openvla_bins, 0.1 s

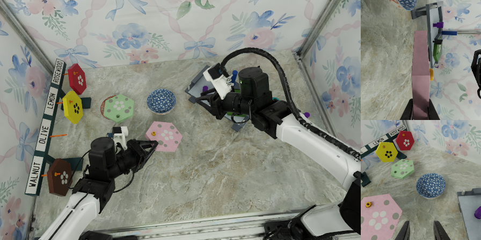R 68 -69 729, -76 -17 63, 58 -60 54, 28. L -86 81 749, 69 -36 63, 31 -64 -71, 15. Camera 853, -2 -47 -88

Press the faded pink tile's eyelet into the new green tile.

118 130 123 122 130 128 76 128 128 128 128 128 128 0
